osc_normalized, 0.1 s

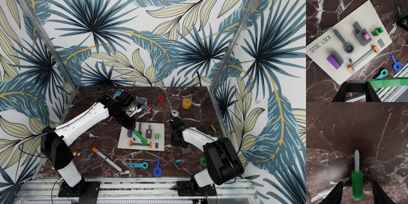R 244 -234 15, 18 -5 -98, -20 -98 1, 47. L 281 42 171, 4 -32 -95, -62 -75 23, 28. Camera -113 -65 890, 62 -1 -79, -1 -100 1

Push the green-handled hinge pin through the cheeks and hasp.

[0.000, 0.000, 0.000, 0.000, 0.000, 0.000, -0.04, 0.000, 0.000, 0.000, 0.000, 0.000, 0.000, 0.69]
